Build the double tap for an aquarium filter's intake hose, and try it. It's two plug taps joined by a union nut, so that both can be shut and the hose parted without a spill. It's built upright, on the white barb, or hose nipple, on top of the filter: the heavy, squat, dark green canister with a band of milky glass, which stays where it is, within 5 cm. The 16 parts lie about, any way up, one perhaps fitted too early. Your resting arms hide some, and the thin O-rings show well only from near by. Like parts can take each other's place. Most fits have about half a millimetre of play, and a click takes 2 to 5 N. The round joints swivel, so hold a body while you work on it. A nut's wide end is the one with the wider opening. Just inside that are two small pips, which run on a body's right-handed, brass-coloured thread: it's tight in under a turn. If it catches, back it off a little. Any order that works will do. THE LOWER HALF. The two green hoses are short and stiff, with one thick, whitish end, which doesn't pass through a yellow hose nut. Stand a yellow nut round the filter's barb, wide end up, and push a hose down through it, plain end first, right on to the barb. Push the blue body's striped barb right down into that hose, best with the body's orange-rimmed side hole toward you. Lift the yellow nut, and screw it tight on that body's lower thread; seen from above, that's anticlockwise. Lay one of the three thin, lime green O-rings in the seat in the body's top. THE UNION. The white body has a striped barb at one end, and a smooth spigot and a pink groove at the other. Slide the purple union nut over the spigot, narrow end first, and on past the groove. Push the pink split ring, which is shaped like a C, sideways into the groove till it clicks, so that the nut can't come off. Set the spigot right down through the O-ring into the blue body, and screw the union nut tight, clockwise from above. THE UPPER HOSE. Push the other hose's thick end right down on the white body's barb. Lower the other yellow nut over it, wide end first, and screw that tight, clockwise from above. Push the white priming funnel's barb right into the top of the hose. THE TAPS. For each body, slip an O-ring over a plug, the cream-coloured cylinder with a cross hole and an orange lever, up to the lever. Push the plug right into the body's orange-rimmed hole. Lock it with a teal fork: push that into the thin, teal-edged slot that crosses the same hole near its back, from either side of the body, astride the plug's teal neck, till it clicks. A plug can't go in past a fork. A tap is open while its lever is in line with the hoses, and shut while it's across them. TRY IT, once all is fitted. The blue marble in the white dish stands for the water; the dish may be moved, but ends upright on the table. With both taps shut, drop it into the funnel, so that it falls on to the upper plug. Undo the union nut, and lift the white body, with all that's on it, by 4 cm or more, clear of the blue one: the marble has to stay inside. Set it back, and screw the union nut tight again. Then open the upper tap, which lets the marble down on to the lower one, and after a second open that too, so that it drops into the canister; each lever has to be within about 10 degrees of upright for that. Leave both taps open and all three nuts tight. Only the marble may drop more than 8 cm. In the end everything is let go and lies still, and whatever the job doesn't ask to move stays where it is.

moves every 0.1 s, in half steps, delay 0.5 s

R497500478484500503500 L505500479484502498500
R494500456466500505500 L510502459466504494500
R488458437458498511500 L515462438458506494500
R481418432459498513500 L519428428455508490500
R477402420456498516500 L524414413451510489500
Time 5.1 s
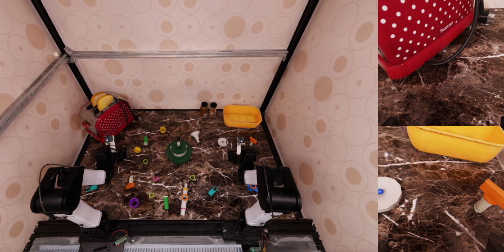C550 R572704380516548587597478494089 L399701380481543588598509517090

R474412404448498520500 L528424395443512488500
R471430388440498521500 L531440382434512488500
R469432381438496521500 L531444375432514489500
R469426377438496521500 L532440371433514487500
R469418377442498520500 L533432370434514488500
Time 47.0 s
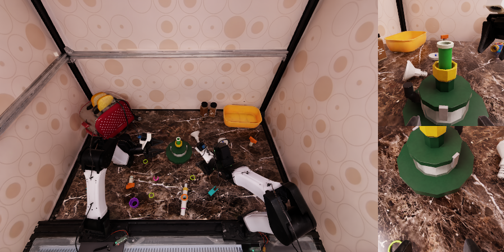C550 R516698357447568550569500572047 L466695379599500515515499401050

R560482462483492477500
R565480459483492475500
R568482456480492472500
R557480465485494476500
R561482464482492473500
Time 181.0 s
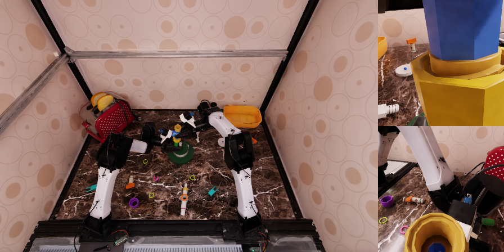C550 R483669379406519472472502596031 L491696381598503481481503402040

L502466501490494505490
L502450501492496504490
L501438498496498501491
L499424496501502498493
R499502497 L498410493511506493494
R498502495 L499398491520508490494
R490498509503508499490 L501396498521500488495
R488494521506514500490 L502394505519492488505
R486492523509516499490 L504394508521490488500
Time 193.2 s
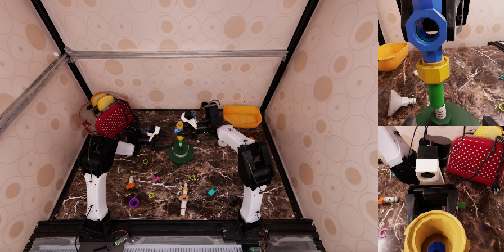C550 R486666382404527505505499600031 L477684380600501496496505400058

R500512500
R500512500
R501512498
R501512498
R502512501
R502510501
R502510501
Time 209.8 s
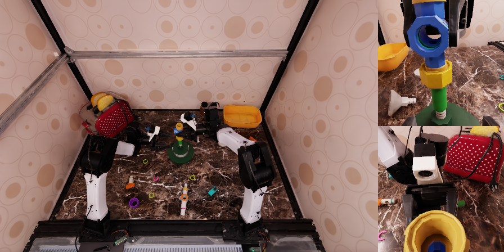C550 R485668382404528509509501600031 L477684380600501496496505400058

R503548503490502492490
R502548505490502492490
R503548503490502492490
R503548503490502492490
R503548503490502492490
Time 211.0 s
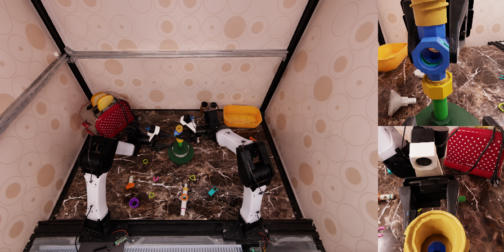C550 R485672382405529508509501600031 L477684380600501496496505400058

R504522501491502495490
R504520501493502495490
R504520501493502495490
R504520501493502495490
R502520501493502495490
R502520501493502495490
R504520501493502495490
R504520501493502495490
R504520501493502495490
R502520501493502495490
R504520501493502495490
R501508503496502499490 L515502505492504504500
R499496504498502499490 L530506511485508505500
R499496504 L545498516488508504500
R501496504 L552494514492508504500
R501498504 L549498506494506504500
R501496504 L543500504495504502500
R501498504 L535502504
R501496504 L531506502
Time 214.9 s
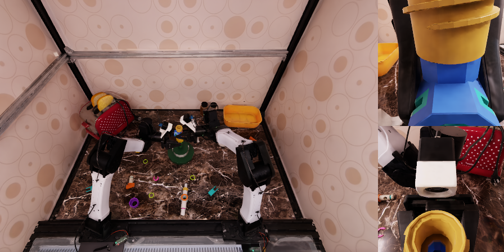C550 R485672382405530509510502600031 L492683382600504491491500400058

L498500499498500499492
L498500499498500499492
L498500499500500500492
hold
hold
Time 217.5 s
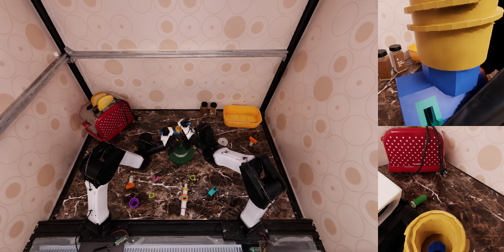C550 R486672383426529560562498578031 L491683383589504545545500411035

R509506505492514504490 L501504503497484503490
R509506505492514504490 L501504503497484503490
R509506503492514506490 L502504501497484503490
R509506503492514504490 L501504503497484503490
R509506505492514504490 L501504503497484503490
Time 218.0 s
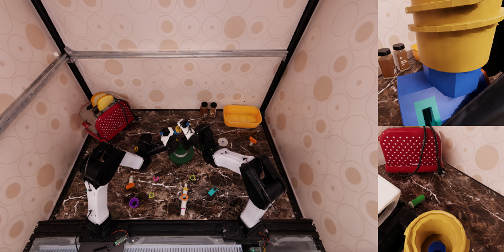C550 R486672383427529562564498577031 L491683383588504548548500412035

R509506503492514504490 L502504501497484503490
R509508503492514504490 L502504501497484503490
R509506505492514504490 L501504503497486503490
R506508500492504504490 L503506497497494503490
R503510497492496504490 L505508493496502505490
R506508500492494504490 L503506499497504503490
R508506503494492504490 L501504503499506504490
R504506499494492504490 L501504504499504504520
R503506499495492502490 L501504503499504504520
R501506498497494501490 L502504501499502502514
R501506498497494501490
R501506498497494501490
R501506498497494501490
R501506498
R499506497
R499506497 L483496488502504501500
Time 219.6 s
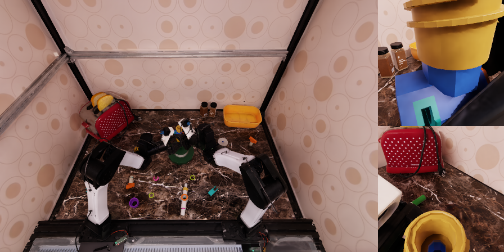C550 R486672384426528561564500577031 L492683383589506546546499411054

R499506497 L466490475504506499500
R499506497 L451492466504506499500
R499506497 L442484459504504499500
R499506497 L435468467510504497500
R499506497 L428462477510506495500
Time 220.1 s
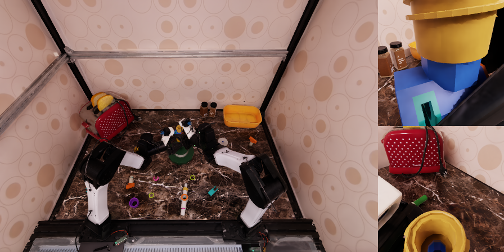C550 R486672384425528559562501578031 L492684383589506546546499411054

R499506497 L420468491510500497500
R499506497 L421476496507496498500
R504502506498512499490 L450478491507498498500
R510498514500526500490 L477476486507502498500
R516498516500542500490 L497478484507504498500
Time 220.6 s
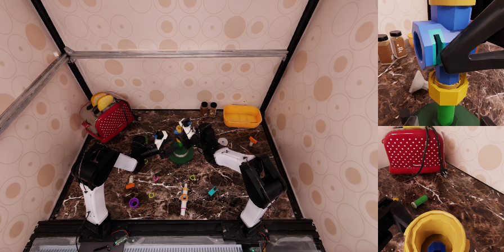C550 R486672384424528559562501579031 L482687379589509544544497410054

R522498521502554501490 L499480485507502498500
R524500515502558501490 L498480487507502498500
R525502513502556501490 L498480487507500498500
R517502506499544502490 L500480489507500498500
R508502501499532502490 L500484494
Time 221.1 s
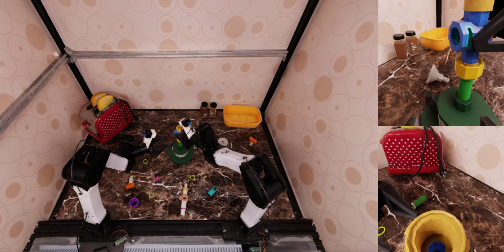C550 R486672384426528562564501576031 L470686380588508546547497412054

R507502498499520502515 L500492500
R507502498499514502515
R504498499501508503511
R494452504512504513500
R495454502512504513500
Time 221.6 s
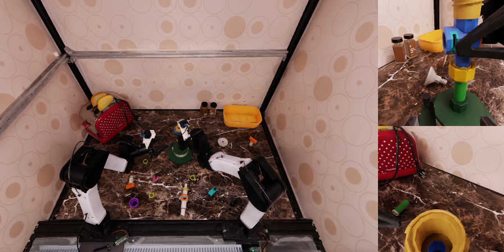C550 R487672385444529578581500558031 L470683379589507546546499411054

R495454502512502513500
R495454502512502513500
R495454502512500513500
R503456491511500510500 L500518483487498512485
R512456479508500507500 L500530464476496526485
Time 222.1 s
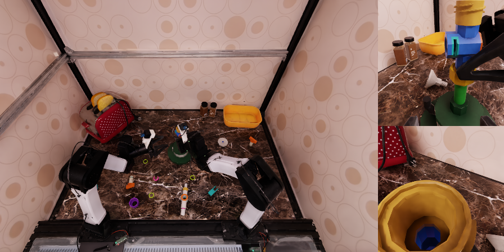C550 R488678384451535580585499553044 L470682379589506546546500411054

R519456464506500506500 L503528437470494538492
R524456455504498506500 L509524420467494546500
R537468456503496499500 L514530412463494551500
R551480458500496489500 L512544411459492556500
R566492470496496482500 L516558419459490556500
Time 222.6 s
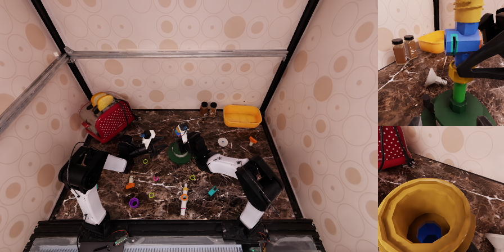C550 R489678383452534581586499552044 L470683378588509546546499411044

R577502478494496475500 L516554431464490555500
R559506489496494480500 L506542460475490542500
R558512486493492478483 L504536470479488537500
R560516485491490476483 L512532470479488535500
R557508484491492478491 L518520472483490530500
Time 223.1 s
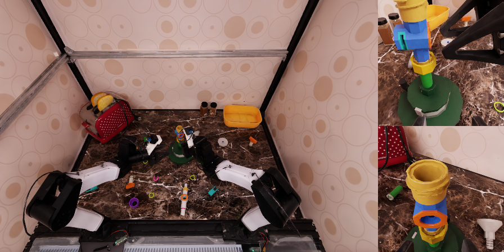C550 R497674374453536581586497551044 L475681360582538544547500412040

R564504486491492478500 L526520473484492528500
R567506485489490477500 L525534477481490529500
R569506486489490477500 L527542478479492531500
R574502490489490477500 L531548477479492531500
R571496491489488477500 L531550479481492531500
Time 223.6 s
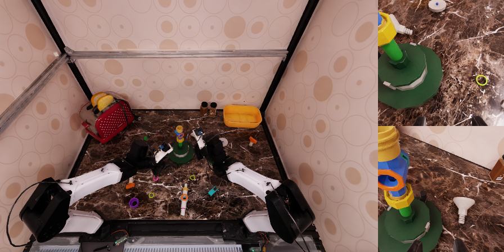C550 R511677373460546580586489549028 L479687351570559540549500413040

R572490493491488478500 L534550480481492529500
R571484497490488480500 L542550483484494528500
R570480499490486480500 L546550489485494524500
R570482501490486482500 L551548493488496521500
R571488504485486482500 L540548495490496518500
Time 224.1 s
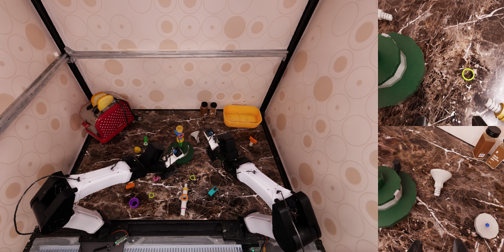C550 R528681372470559575585481549028 L487692346559573534549501413040

R570498505481486483500 L530544498491498514500
R570504505478486484500 L524542498492498512500
R569504507477486486500 L517530500493498508500
R569502507477486488500 L511518500494498506500
R570502512475488487500 L504508499496498505500
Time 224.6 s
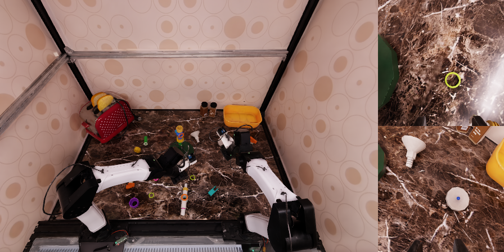C550 R547682372480569569583474549028 L498701342549583528548501412040

R542498506484488492500 L504504501
R542500508480488495500 L504506501496498505500
R553502512475488498500 L502508501496498505500
R555500519477490498500 L503508499
R562504522474492502500 L497508497
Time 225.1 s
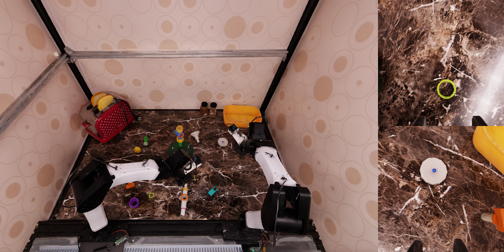C550 R565685374489581557581473553028 L501706342545585525547501412040

R558508516471490505500 L497506497
R542502515477490505500
R540506514476492509500
R538508513473492512500
R541506529474494514500
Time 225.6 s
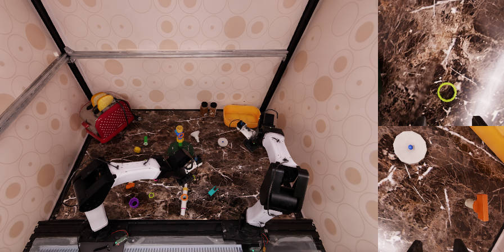C550 R578687378494589545579477556028 L502706342544586524548500412040

R535510527475494517500
R515508505480494516500
R502504505487494514500
R498502506492494512500
R500500517496494511500
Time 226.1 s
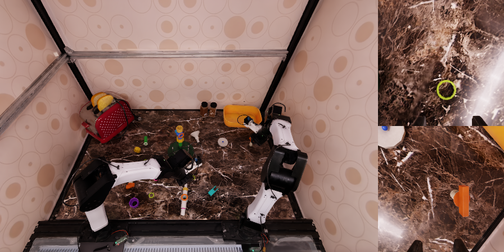C550 R590688385493595531579486560028 L501707342543587524548500412040

R502504518498496512500
R502504513498496512500
R497502508499496510500
R493504508499496510500
R491508507499496510500
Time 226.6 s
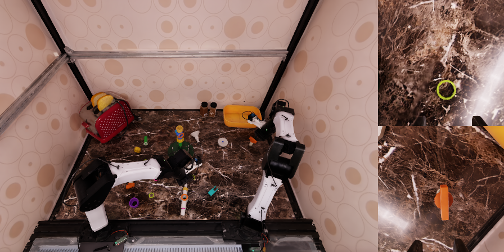C550 R596690390491597522579494561028 L501707342543587524548500412040

R488512509496496511500
R488512509496496511500
R489508507499496510500
R490502503499496510500
R489498500500496511500
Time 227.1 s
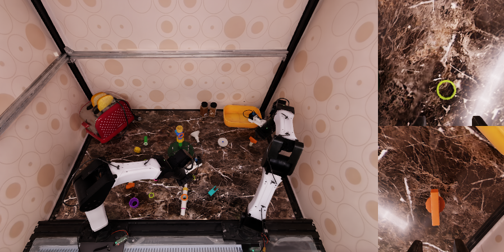C550 R597691393490597522580495560028 L501707342543587524548500412040

R489498500500496511500
R489498500500496511500
R489498500500496511500
R491500501499496508500
R494500500
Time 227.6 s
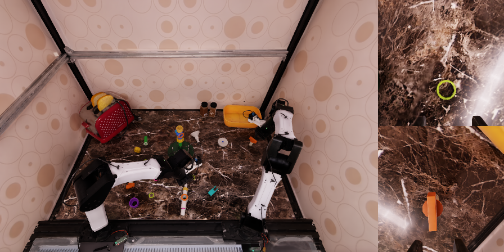C550 R598693394489597520580496560028 L501707342543587524548500412040

R496500499
hold
hold
hold
hold
R502522513505502498500 L513510507501500496500
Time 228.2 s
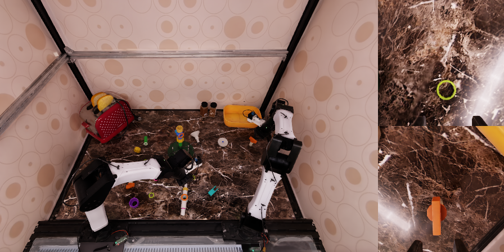C550 R596693394485597520579499562028 L501707342543587524548500412040

R503540522508504494500 L521518514
R502548524508504494500 L523522514504500495500
R499546515503504497500 L519522513
R498536512501504498500 L517514512503500497500
R492538504 L516516510
R488542498496502501500 L513518507
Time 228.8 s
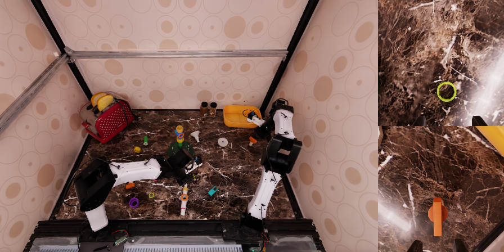C550 R596694395485597521578499562028 L502708342544587524548500412040

R487536495494502500500 L511510506
R490524499 L509506503
R494516500 L509506503501500498500
R494514498 L509512503
R495514496 L508516503499500502500
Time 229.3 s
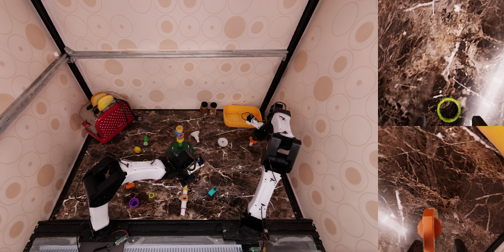C550 R596701396485596522578498562028 L505713344544586525548500412040

R495514496 L508512503
R497512497 L506504502
R499508497 L503502499
R503504499
hold
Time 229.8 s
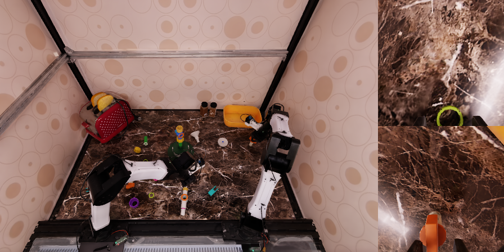C550 R595703396485596521578498562028 L506716345544586524548500412040

hold
hold
hold
hold
R500500500500500500471 L500500500498500499481
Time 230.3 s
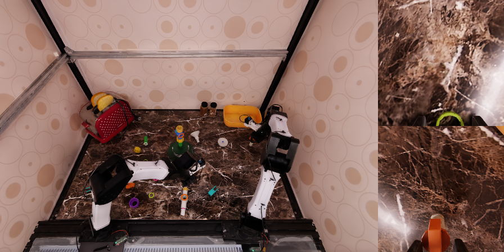C550 R595705396485597520579499561028 L507717345544586524548500412040

R500500500500500500471 L500500500498500499481
R498500499500500500490 L500502500498500499489
R498500499499500502491
R500500500499500502491
hold
L498502499499500502507
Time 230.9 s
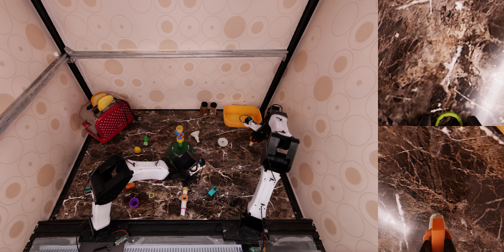C550 R595705396486597520579499561009 L507717345544586525548501412028

hold
R494468498504496501491 L490476492493500502500
R488438498508492503491 L481452487488500504500
R480428502518486502491 L482424485479498495500
R472424507534480501491 L485396488474496483500
R471428509539478499491 L487392493477494475500
R462424506546474497491 L487390495474492470500
R457422508550470496491 L487392493473492469500
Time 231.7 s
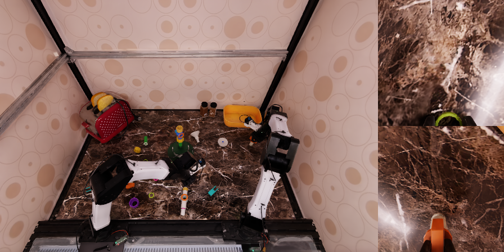C550 R595704395485597520579499561009 L506717345543587524548500412024

R458430506547472498491 L487406493474494472500
R451426502552470497491 L486398497474494470500
R446424498556466496491 L484390497471494467500
R454432499548470496491 L487406495478496471500
R451424502552468497491 L485400495477494469500
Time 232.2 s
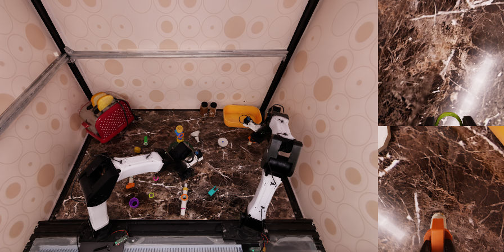C550 R590699392481594527574495567009 L504704345550586514551483416024

R445424500558466497491 L484396492474494465500
R434426483560462498491 L481384500470492460500
R428420481562460498491 L481374506471490456500
R432412489565460497491 L482376502469492455500
R433416487565460497491 L482382496469492455500
